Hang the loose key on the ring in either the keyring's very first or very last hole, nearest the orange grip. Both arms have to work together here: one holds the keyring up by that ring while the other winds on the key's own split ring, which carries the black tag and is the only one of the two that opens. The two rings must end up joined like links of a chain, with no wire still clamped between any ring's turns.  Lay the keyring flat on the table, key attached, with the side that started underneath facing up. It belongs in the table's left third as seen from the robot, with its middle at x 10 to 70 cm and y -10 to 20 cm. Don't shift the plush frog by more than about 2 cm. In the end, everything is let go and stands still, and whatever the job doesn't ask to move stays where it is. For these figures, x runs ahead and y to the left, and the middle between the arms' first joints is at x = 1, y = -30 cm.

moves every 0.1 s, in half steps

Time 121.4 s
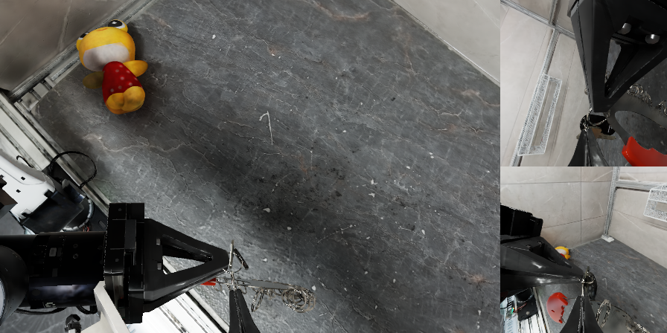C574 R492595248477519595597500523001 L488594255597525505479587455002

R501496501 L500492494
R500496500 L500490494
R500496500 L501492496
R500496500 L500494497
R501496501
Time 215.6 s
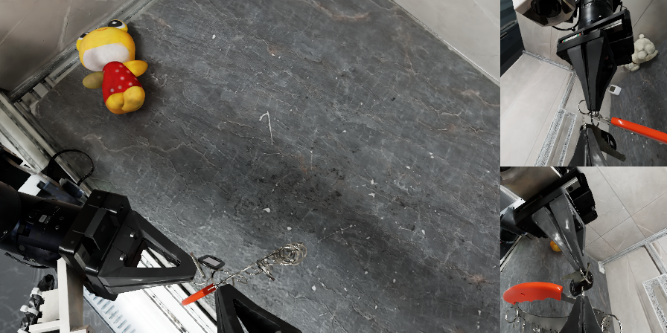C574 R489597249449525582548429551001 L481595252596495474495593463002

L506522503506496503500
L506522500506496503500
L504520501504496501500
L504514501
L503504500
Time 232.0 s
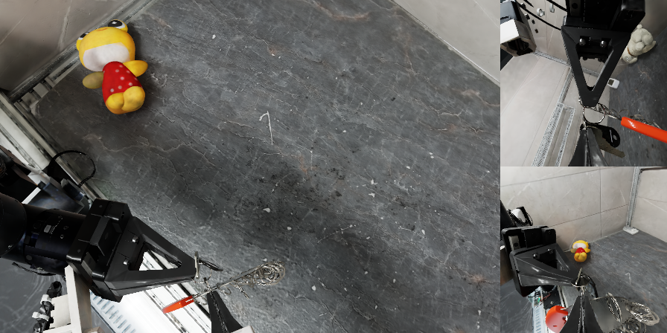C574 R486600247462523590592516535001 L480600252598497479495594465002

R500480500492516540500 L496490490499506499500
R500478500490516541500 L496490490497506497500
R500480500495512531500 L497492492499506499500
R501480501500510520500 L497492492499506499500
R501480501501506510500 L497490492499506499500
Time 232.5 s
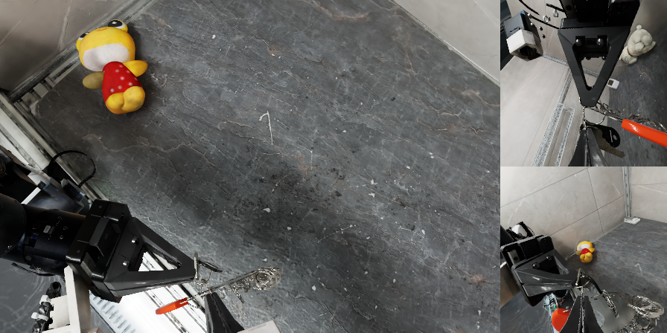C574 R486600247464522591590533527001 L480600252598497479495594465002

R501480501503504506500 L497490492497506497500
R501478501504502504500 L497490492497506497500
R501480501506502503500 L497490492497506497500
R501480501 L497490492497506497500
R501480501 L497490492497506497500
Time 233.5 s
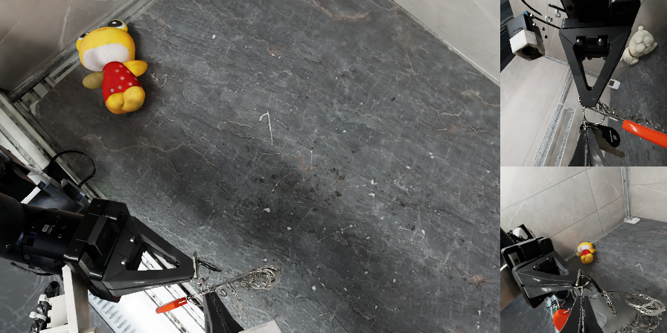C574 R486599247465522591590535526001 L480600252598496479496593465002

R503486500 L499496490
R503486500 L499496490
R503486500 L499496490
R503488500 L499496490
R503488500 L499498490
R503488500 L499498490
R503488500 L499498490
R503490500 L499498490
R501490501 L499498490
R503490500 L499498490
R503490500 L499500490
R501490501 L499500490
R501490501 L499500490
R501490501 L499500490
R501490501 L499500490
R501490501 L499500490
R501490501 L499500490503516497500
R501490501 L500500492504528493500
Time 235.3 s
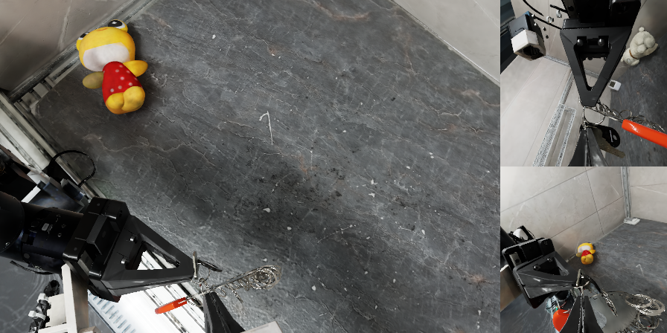C574 R486599247465521591590535526001 L480599253597495478497593464002

R501492501 L499500490507538490500
R500496500 L496504487507542490500
R497496500 L494504486507544490500
R497494500 L493504484507546487500
R496496499 L490502482507548487500
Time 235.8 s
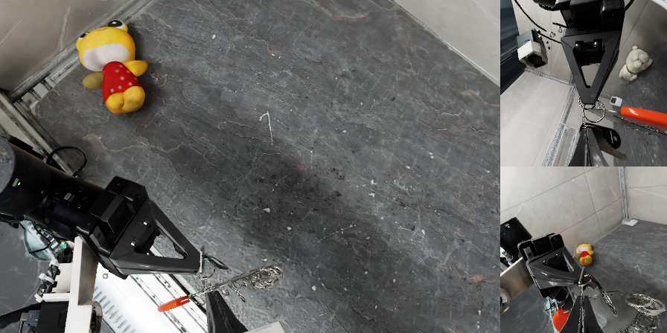C574 R487598247467521592591535524001 L481599254590490458497595469002

R496496499 L489502480507548487500
R491498497 L487496473506552486500
R466526492491482497500 L490474484501548479500
R452566492479476490500 L493440501498538465500
R450580493473474487500 L492424506497534458500
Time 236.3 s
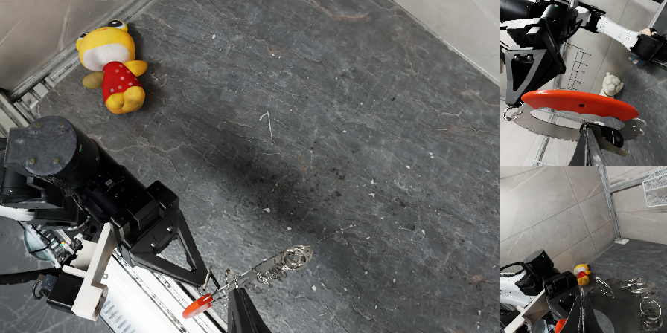C574 R492587248476507597590538520001 L481609250574497433481595475002

R456576493476476487500 L490422507498522459500
R466568492477480489500 L490426510498508462500
R473554490483484492500 L493432513500496466500
R480532492489488494500 L500438520498488470500
R490516493493492499500 L507442524498484473500
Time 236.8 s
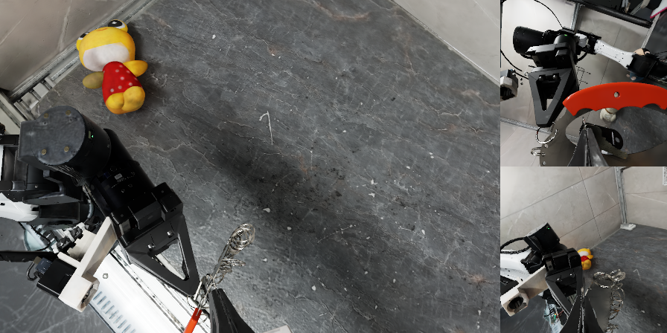C574 R487597248468518593590535524001 L479607248561492421483596477002

R497506497 L510444527497482475500
L510448524497482477500
R504494501 L507454518497486480500
R504494501 L507458516497486480500
L506462514498488482500
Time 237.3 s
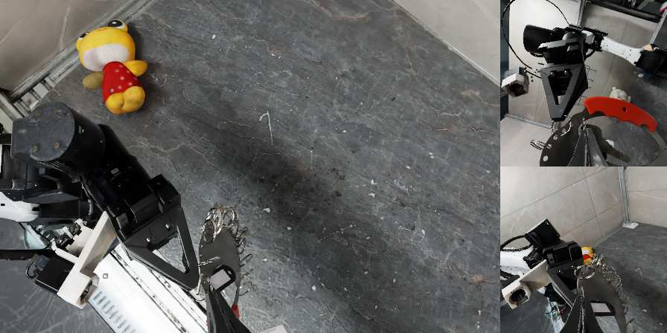C574 R487597247466518592590536526001 L480604250563489423487596476002

L504466510500490483500
R500508500 L501472507501494487500
R499512499496500496500 L500478506501494490500
R499514499494500494500 L500480503501496490500
R499514499494500494500 L500482503500498492500
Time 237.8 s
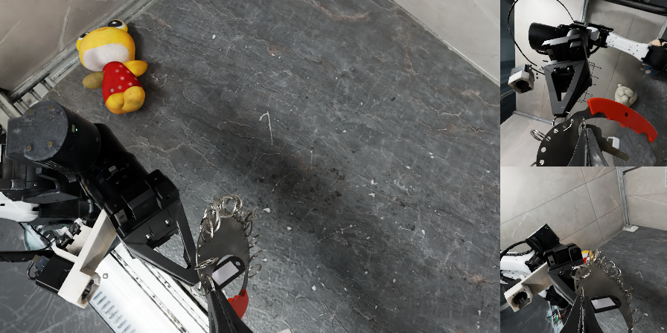C574 R487594248467516593589536526001 L481602251566486426492596475002

R499516499493500496500 L499484501501500493500
R499520499493500496500 L497488500
R499522499493500496500 L499492499
R499522499493500496500 L499494499
R500522497493500496500
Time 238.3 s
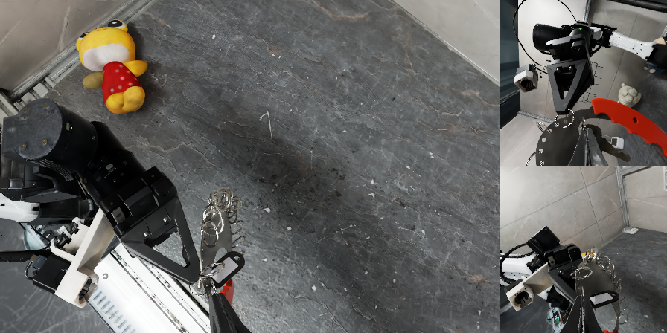C574 R488593247467514593589537526001 L481600251566485426494597475002

R499522499493500496500
R499520499493500496500
R497520500494500497500
R497518500 L499496499
R499516501 L497496497
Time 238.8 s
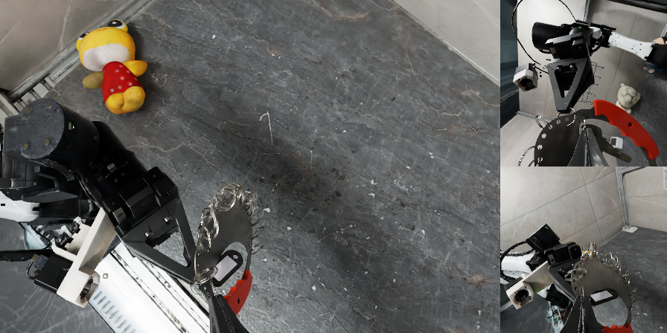C574 R487594247467515593590536525001 L481601251566485426493597475002

R499514501 L497496497
R499514501 L497496497
R499514501 L496498499
R499514501 L496502499
R499512501 L496504499
R499512501 L496506501
R499512501 L496508501
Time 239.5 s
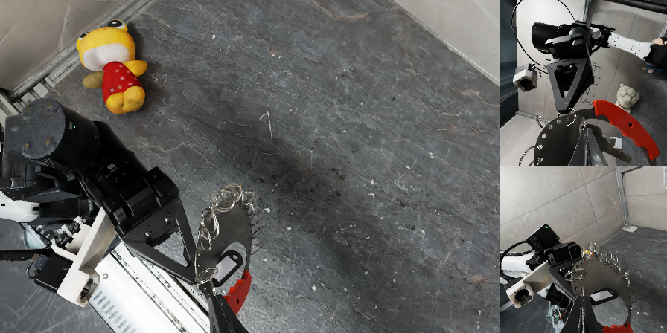C574 R487594247467516593590537525001 L481601251565486426493597475002

R500510503 L496510501
R501510501 L496514501
R500510500 L494516500
R499508501 L494518500
R500508500 L494520500
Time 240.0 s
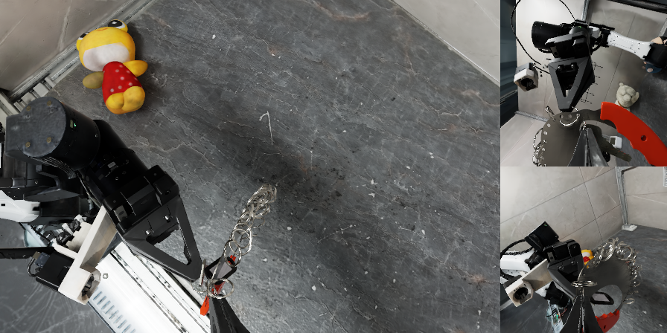C574 R487595247468517593590536525001 L481601252566486426493597475002

L492522500
R500496503 L493526499
R500494503 L491528497
R499490501 L493528499
R499490501 L493532499
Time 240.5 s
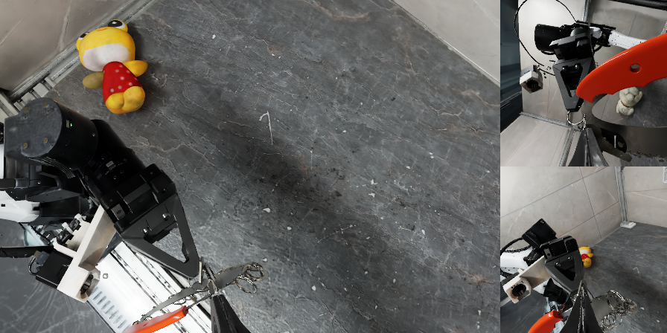C574 R488597246468519593590536524001 L480601252565484426496597476002

R499490501 L496534499
R497486503 L496536499497502506500
R500458506514500508500 L499554496496504516500
R501410504530500518500 L507576496494504528500
R506390503537502522500 L511590497495506537500
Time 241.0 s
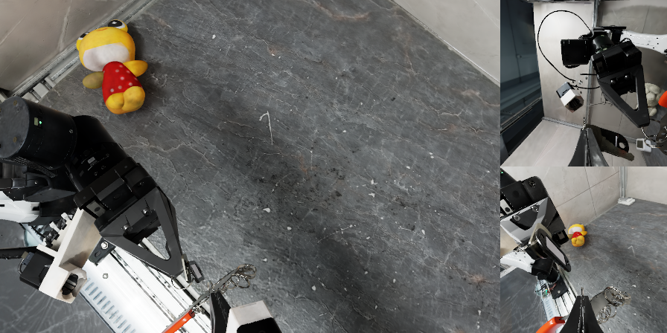C574 R486610246467536588593531522001 L477595253563475427513597478002

R506394506535504521500 L517598497493504541500
R503408511531504520500 L518600498493506544500
R500426514526504514500 L520602497493506544500
R501444513520504511500 L520600497493506544500
R499456510516502510500 L518600496493506544500
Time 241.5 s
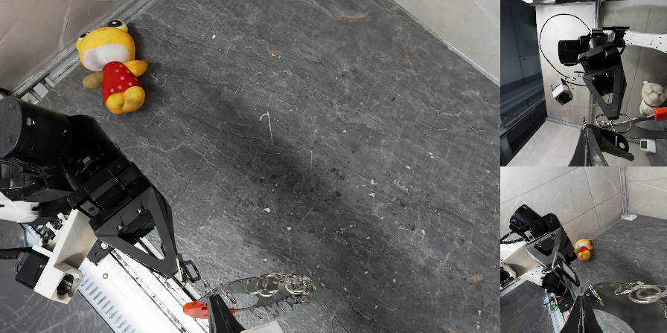C574 R486601246466525591591534524001 L476594253563474427516596479002

R499472507511502506500 L518600496493506544500
R500484506507502504500 L517592497493506541500
R500492503 L514572497493506535500
R500500503 L511550497496504527500
R501506501 L507532499499502518500
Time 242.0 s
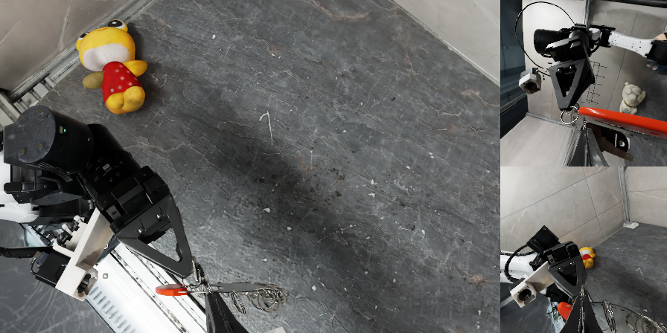C574 R486596247466518592590536525001 L478604252565482426500597476002

R501508501 L503518497500502511500
R497506500 L500510500
R497508500
R497506500
R500506500
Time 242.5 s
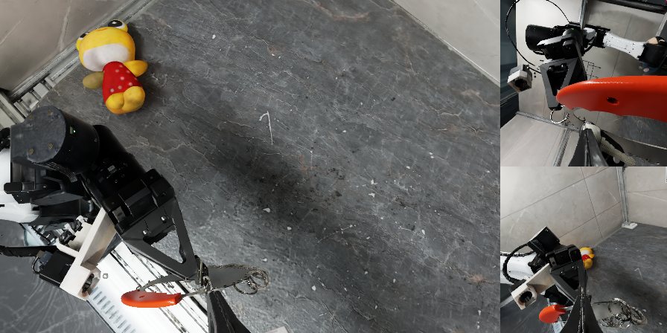C574 R487596247467518593590536525001 L479607252565485426495597475002

R497506500 L500496500
R497506500
R497506500
R499504499
R499504499
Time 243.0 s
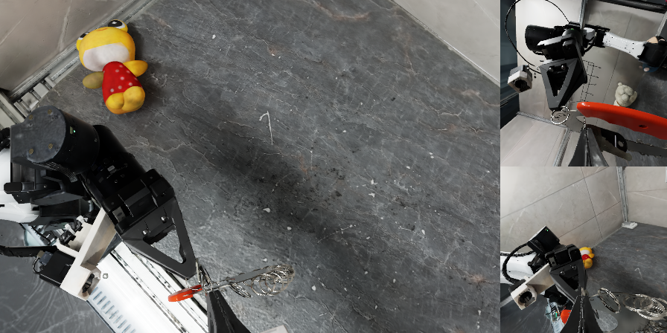C574 R487597247467519593590536525001 L479607252565485426495597476002

R499504499
R499504499
R500504500
R500504500
R500504500
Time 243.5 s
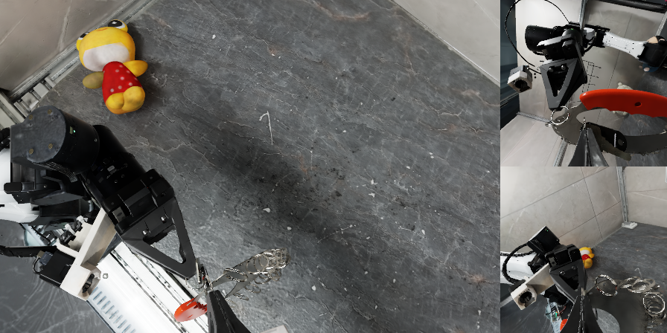C574 R487597247467519593590536525001 L479607252565485426495597476002

R500504500
hold
R500504500
R499504499
R500504500
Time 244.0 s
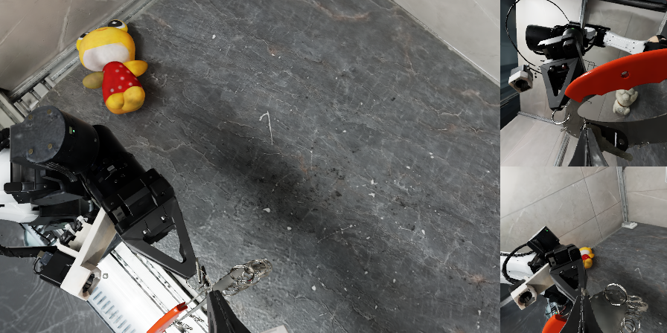C574 R487597247467519593590536525001 L479606252565484426496597476002

R500504500
hold
hold
hold
hold
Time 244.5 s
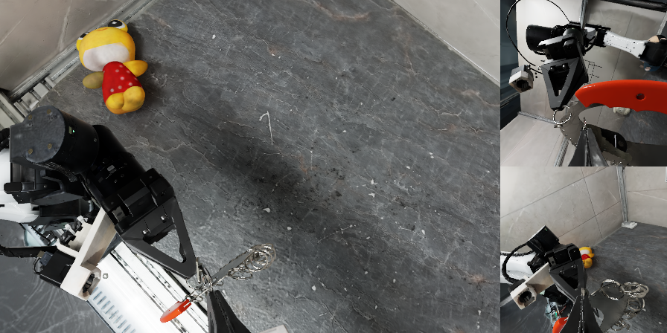C574 R487597247467519593590536525001 L479606252565484426496597476002

hold
hold
hold
hold
hold
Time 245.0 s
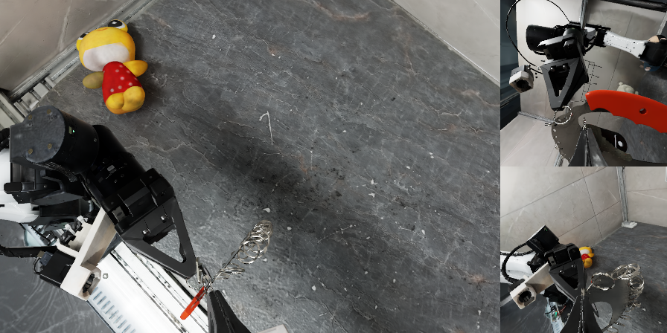C574 R487597247467519593590536525001 L479606252565484426496597476002

hold
hold
hold
hold
hold
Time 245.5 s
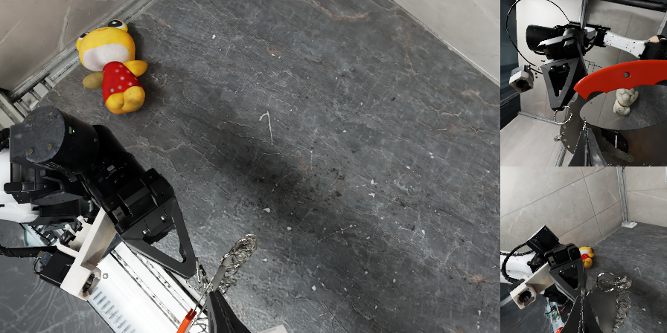C574 R487597247467519593590536525001 L479606252565484426496597476002

hold
hold
hold
hold
hold
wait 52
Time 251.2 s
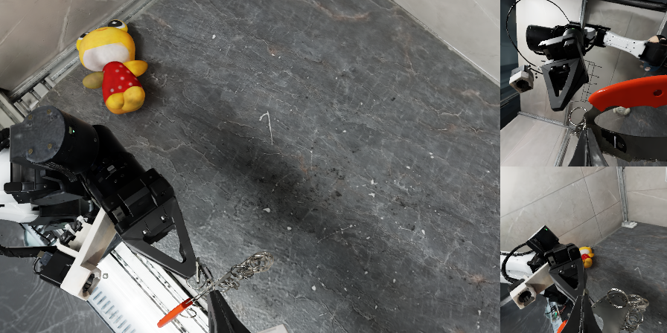C574 R487597247467519593590536525000 L479606252565484426496597476002

hold
hold
hold
hold
hold
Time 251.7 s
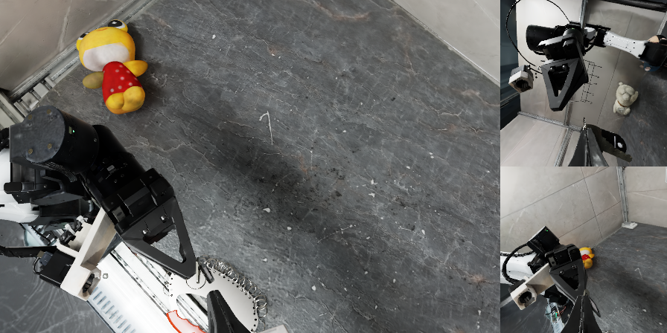C574 R487597247467518593590536525000 L479606252565484426496597476002

hold
hold
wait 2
R503510500499506493500 L490496516499492499500
R507514501497512486500 L482494530499486499500
R514528503497516480500 L478498543499482501500
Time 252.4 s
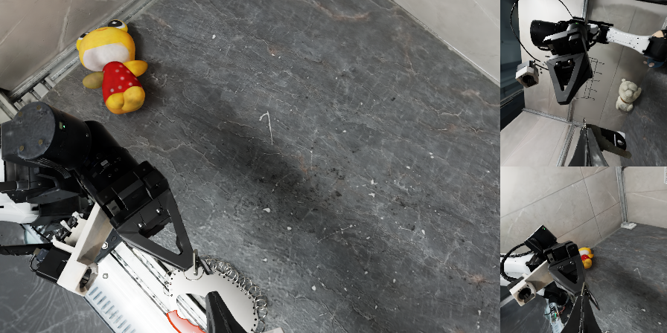C574 R486597247468518593591535524000 L478605254568483428498597476002

R521542507496522476500 L473504544499482504500
R533558510496524476500 L478516543497484511500
R538576510496524473500 L482526541494484517500
R547584512497524475500 L489522540494484517500
R550576512500524477500 L497514537493484516500
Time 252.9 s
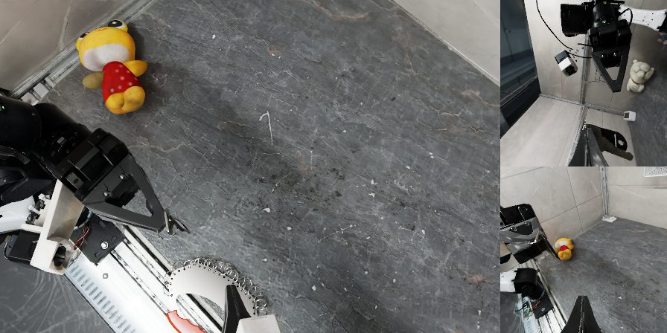C574 R491611248483528595597521512000 L472600265579481441508597478002

R541542510506520486500 L504514527493492516500
R541538513507520487500 L504502527493490513500
R545544514508520486500 L504494530494488509500
R541542513507518487500 L504494527496488507500
R544548512506518486500 L504492530496486507500
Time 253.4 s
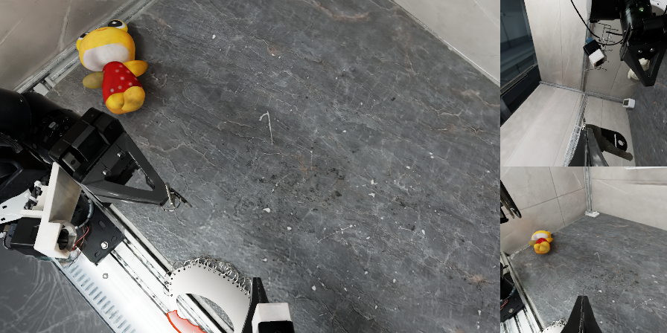C574 R497624250495530595599511502000 L473598271585482450507597477002

R543548514507518484500 L504490535496484507500
R537536511507516487500 L504494530496486507500
R534540511506518486500 L504494533496486507500
R534538514507520484500 L506494537494484509500
R534548534493516487500 L507488547496478507500
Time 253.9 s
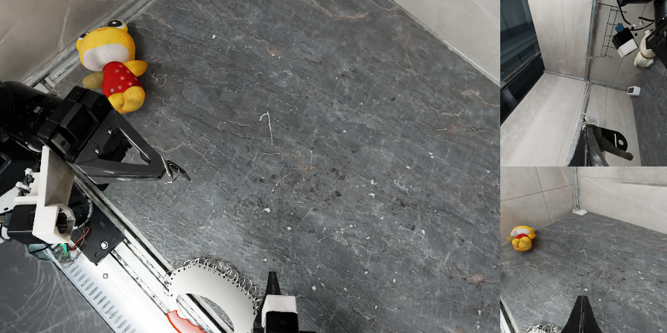C574 R503634252505529595600503494000 L472593277590482460510597479002

R531550551479512493500 L509486551494476506500
R523540565469508500500 L512490554493476507500
R507530569468500507500 L513490558493474507500
R502534569463496509500 L513490558493474507500
R505550566456496510500 L513490558494474506500
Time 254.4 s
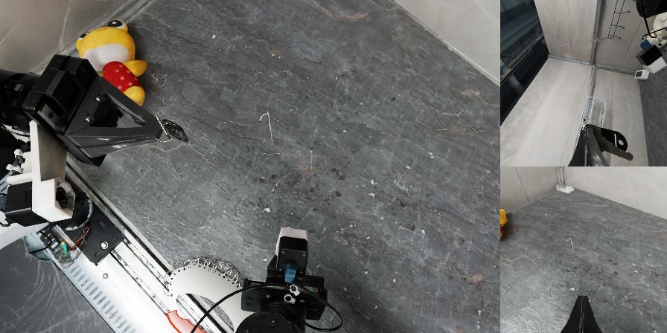C574 R508643266512547587599499487000 L473587285595482474513597480002

R500548548462494507500 L512498548494478506500
R500550545460494509500 L511506534494486506500
R502552547458496509500 L509512523494492506500
R503544542462498507500 L509514517494494506500
R504554541459498507500 L507512516496494504500
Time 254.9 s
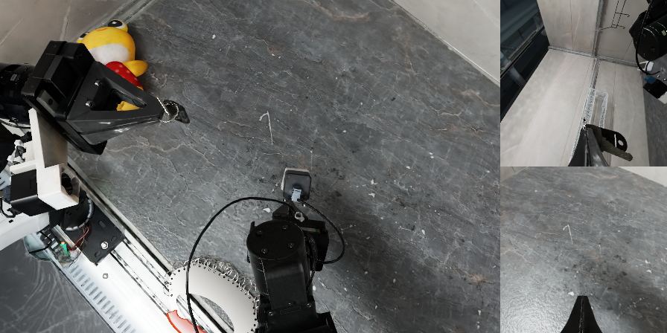C574 R510650278510565576599500488000 L473586288596483479513597480002

R504564535456498507500 L509512514496496504500
R506558534460498506500 L507510513497496503500
R509564534458498506500 L506510511
R507568532453498507500 L504508507
R506558531458498506500 L501506504
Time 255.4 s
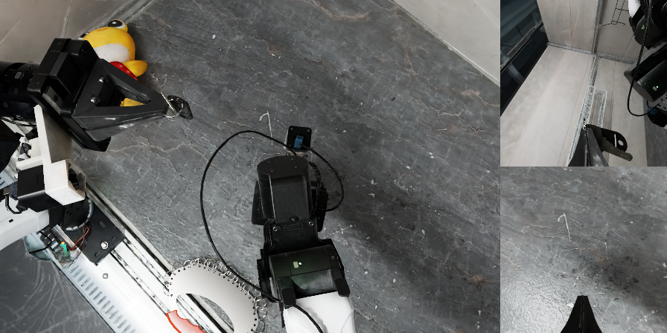C574 R511660289507579561599501488000 L474587290597483481513597479002

R506562520452498506500 L503504503
R504562504448496505500 L501504501
R504548496456496504500 L501504501
R506550486456498504500
R508548477455498503500
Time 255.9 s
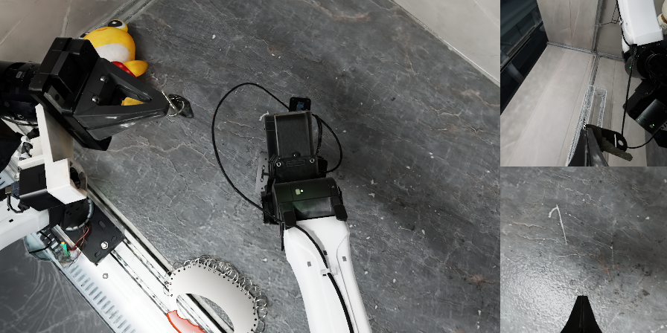C574 R512668298504591542599501487000 L474587290597484482512597479002

R507544487458498503500
R507542482462498502500
R506542472465496502500
R504536467467496502500
R503532472470496502500
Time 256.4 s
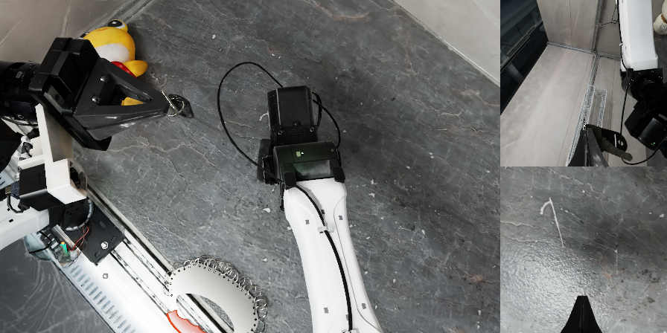C574 R512673301503595530599501487000 L474587290597484482512597479002

R506530475472498503500
R504532476472498503500
R506532475473498502500
R504528470476498502500
R504522467477498500500
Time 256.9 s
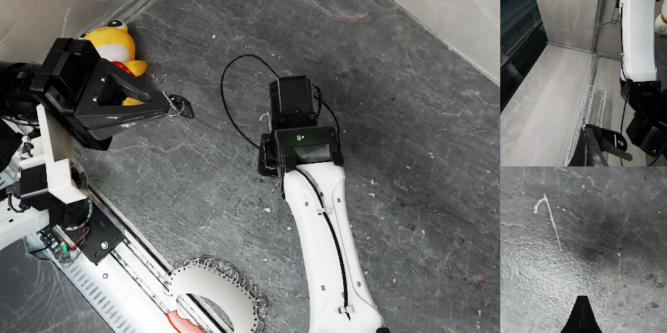C574 R512675302502597524599501487000 L474588290597484482512597478002

R503518469480498500500
R504516473483498500500
R503518472484498501500
R503518472484498501500
R504516476486498500500
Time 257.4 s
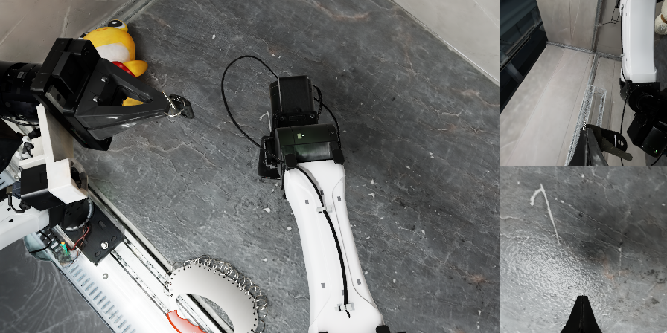C574 R513676300502598520599501488000 L474588290597484482512597478002

R504512482489498500500
R501506490
R499498496
R500496500
R500496503
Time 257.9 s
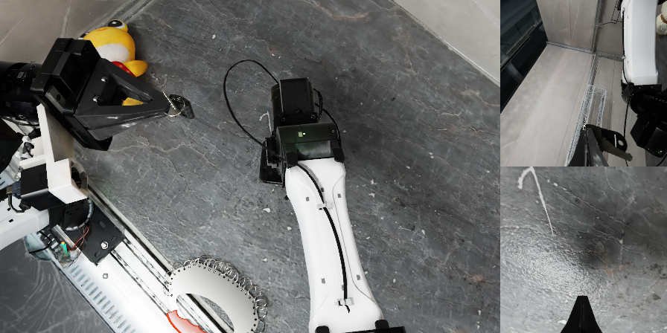C574 R513678298502599515599500488000 L474588290597484482512597478002

R500496503
R500496503
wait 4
R503466480506494500514
R504434459511488500507
R505408435514482500500
R505382429521478501500
R502390435525472503505
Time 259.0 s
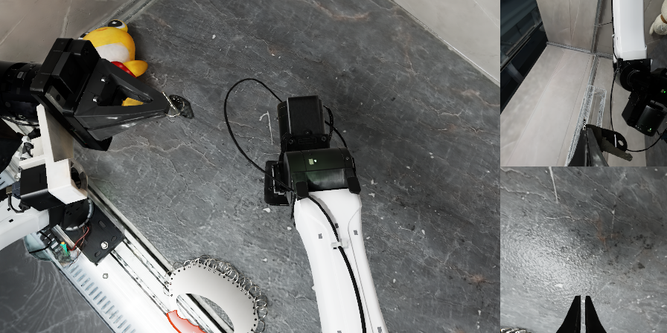C574 R514669288501599517600500495005 L474588290597484482512597478002

R501418431521468504505
R498452439514468506500
R495468436513466507500
R493470431514462508500
R491470435514464506500
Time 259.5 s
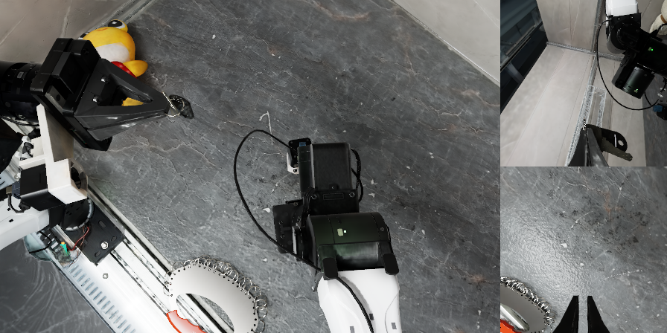C574 R515658272493597523599504516009 L474588290597484482512597478002

R488468435518462507500
R487474434520460508500
R488486435516464507500
R487490434516462507500
R483494432518458507500
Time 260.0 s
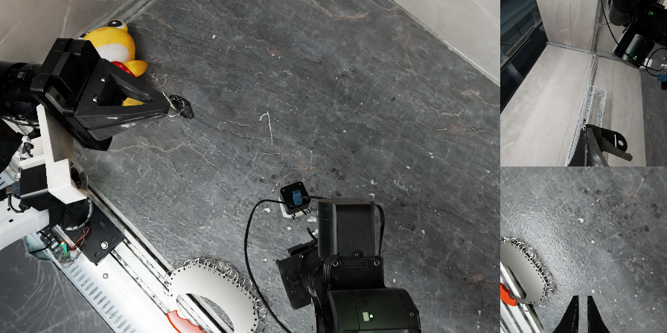C574 R514654258484595528593505537009 L474588290597484482512597478002

R483498438516464507500
R480502435518462507500
R476506434520458508500
R478510442516464507500
R474512441517460508505
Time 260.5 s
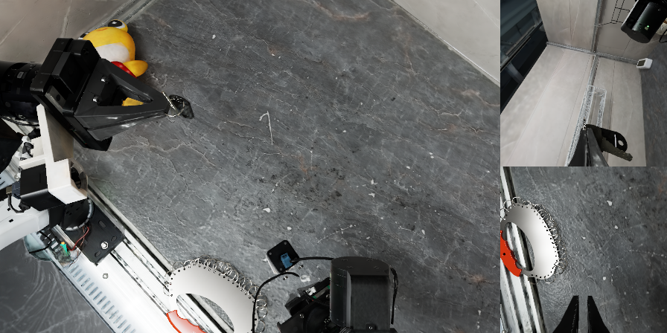C574 R512655244475592530584504555009 L474588290597484482512597478002

R470516439518456510505
R476518448513464507500
R469516449513460510500
R464518448511456511500
R469520452507466510500
